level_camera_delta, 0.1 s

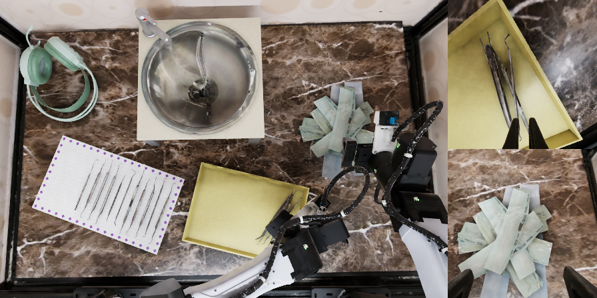R 333 771 122, -1 78 63, 100 -1 2, 94. L 145 828 -91, 7 99 7, 69 0 -72, 9. Camera 885, -2 99 13, 100 2 0

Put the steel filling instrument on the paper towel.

R500500500500500500500 L507508518499494502499
